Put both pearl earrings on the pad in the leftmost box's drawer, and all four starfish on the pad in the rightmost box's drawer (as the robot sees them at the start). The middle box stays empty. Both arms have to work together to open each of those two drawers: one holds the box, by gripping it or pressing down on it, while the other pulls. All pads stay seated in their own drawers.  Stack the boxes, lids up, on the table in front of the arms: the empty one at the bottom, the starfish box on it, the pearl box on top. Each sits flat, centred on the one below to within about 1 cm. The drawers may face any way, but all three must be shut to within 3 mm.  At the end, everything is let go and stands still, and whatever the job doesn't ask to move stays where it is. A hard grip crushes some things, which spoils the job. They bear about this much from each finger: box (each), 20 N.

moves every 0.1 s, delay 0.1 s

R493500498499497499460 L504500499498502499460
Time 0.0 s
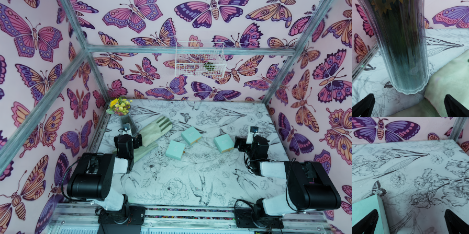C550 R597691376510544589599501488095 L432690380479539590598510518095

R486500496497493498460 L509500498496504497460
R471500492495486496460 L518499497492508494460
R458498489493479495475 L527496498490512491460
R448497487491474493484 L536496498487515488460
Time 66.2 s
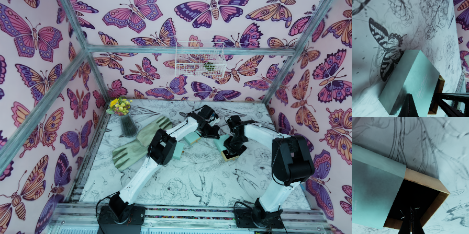C550 R576704356499600500566501424016 L564700379572568489558431456000

L498507500
L498507500
L498507500
R500490501 L498507500
R500481501 L498507500
R492470495500499500514 L498508500
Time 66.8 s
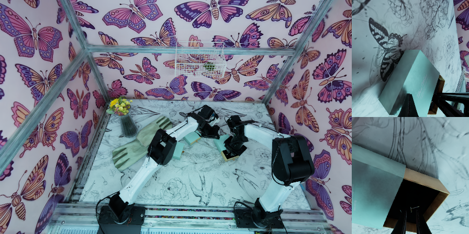C550 R576703356499600499566500425016 L564700379572568489558431456000

R484461488501499500514 L498508500
R466468472501499500507 L498507500
R451476460 L498507500
R452498466503500501500 L498507500
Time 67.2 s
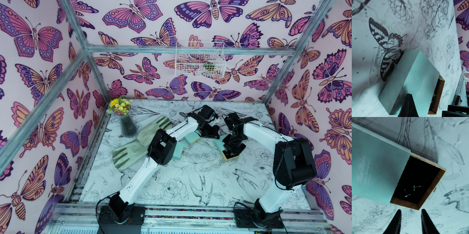C550 R567695352499600501569501428030 L564700379572568489558431456000

R463519475503503502500 L498507500
R483529488503505501500 L498507500
R492529498503506501500 L498507500
R495525503503504501500 L498507500
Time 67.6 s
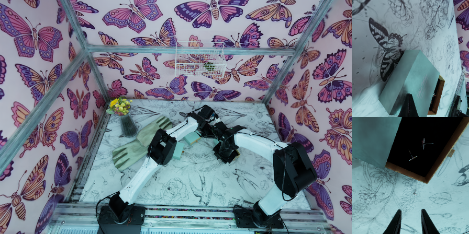C550 R559702344499600500569501428030 L564700379572568489558431456000

R496523504502503501500 L498508500
R498520500501502500500 L498507500
R499518497500501500500 L498507500
R500512497 L498507500
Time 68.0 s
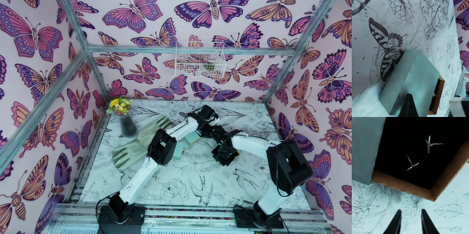C550 R559708344499600500568501427030 L564700379572568489558431456000

R499507498 L498507500
R499503500 L498507500
R499502499 L498507500
R499502498 L498507500
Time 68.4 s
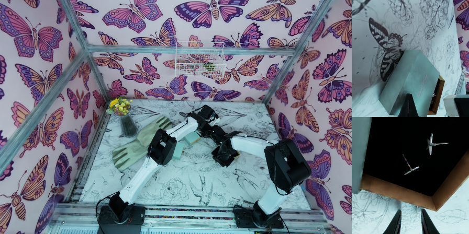C550 R558710344499600500568501427030 L564700379572568489558431456000

R499502497 L498507500
R500501498 L498507500
R500501498 L498507500
L498507500
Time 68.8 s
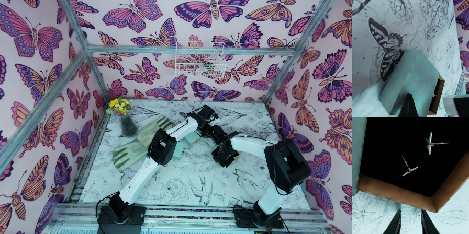C550 R559710344499600500568501426030 L564700379572568489558431456000

L498507500
L498507500
L498507500
L498507500
L498507500
R500500500500500500470 L498507500
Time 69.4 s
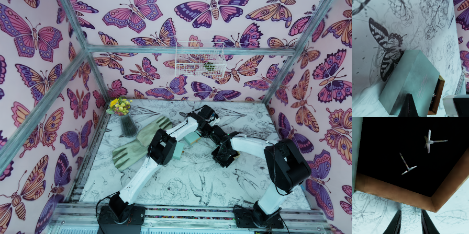C550 R558710344499600500567501426030 L564700379572568489558431456000

R500500500500500500470 L498507500
R500500500500500499489 L498507500
R500500500500500499492 L498508500
R500500500500500500492 L498507500
